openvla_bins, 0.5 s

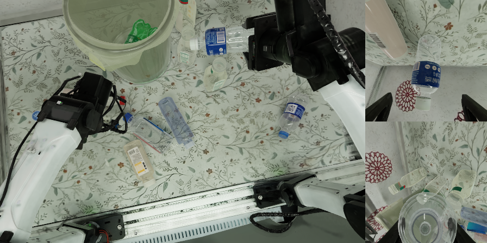R 153 -192 548, -27 -39 88, 16 88 45, 58. L -317 1 633, -65 0 76, -9 99 -8, 89. Camera 771, 0 -17 -98

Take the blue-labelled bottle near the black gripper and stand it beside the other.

89 168 130 147 100 104 129 171 129 110 154 195 122 245
